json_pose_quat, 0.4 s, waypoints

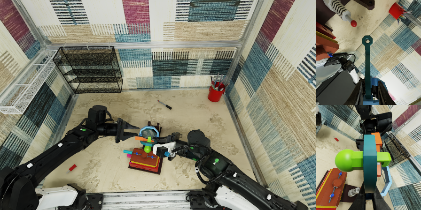R 178 -55 284, 43 88 -20, 71 -19 68, 10. L 248 37 241, 10 -93 -35, 70 -19 69, 26. Camera -122 -65 881, 63 0 -77, -3 -100 -2
{"right": {"position": [0.178, -0.055, 0.284], "rotation": [0.112, -0.458, -0.627, -0.621], "gripper": 0.010}, "left": {"position": [0.248, 0.037, 0.241], "rotation": [0.540, 0.752, 0.335, -0.177], "gripper": 0.026}}

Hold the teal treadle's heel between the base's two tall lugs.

{"right": {"position": [0.181, -0.052, 0.284], "rotation": [0.103, -0.455, -0.627, -0.624], "gripper": 0.000}}
